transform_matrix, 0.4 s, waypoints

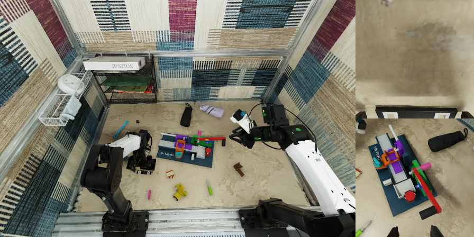R 282 -176 265, 44 58 -68, 79 -62 -2, 32. L 230 254 19, -18 1 -98, -7 -100 0, 89. Camera -109 69 863, 63 0 -78, -2 -100 -1
right matrix: 0.428 0.788 0.443 0.282 0.530 -0.615 0.584 -0.176 0.732 -0.015 -0.681 0.265; gripper: 0.032
left matrix: 0.981 -0.069 -0.183 0.230 -0.067 -0.998 0.013 0.254 -0.183 0.000 -0.983 0.019; gripper: 0.089

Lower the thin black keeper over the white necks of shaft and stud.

right matrix: 0.428 0.788 0.443 0.282 0.530 -0.615 0.584 -0.176 0.732 -0.015 -0.681 0.266
left matrix: 0.981 -0.087 -0.176 0.228 -0.086 -0.996 0.014 0.251 -0.177 0.001 -0.984 0.012; gripper: 0.088
